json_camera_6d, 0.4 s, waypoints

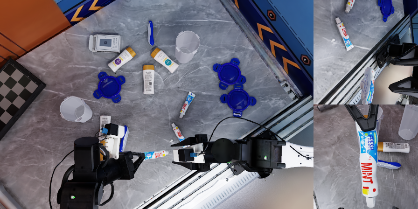R 57 144 808, -87 12 49, -6 -99 14, 42. L -46 149 783, 69 -18 70, 68 -18 -71, 2. Camera 1023, 0 -14 -99
{"right": {"position": [0.057, 0.144, 0.808], "rotation": [-0.497, -0.090, -0.863, -0.064, -0.988, 0.140], "gripper": 0.042}, "left": {"position": [-0.046, 0.149, 0.783], "rotation": [-0.249, -0.969, 0.001, 0.680, -0.176, -0.712], "gripper": 0.002}}

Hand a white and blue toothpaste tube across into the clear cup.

{"right": {"position": [-0.048, 0.050, 0.885], "rotation": [-0.685, -0.153, -0.712, 0.061, -0.986, 0.154], "gripper": 0.092}, "left": {"position": [-0.129, 0.158, 0.755], "rotation": [-0.355, -0.935, -0.018, 0.892, -0.333, -0.304], "gripper": 0.000}}
